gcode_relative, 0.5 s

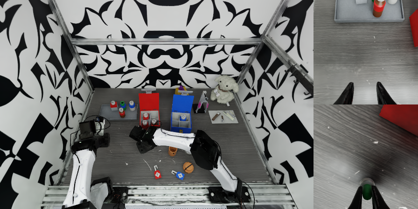R 245 125 26, 23 12 -97, 47 -88 0, 13. L 252 346 133, 57 0 -82, 0 -100 0, 34. Camera -128 72 892, 63 -1 -78, -1 -100 1

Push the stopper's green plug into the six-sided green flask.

T1 G91 G1 X4.8 Y-10.5 Z28.3 A4.0 B-2.9 C0.6 S8.0
T2 G91 G1 X1.3 Y-18.0 Z3.7 A-6.8 B6.3 C1.4 S39.6
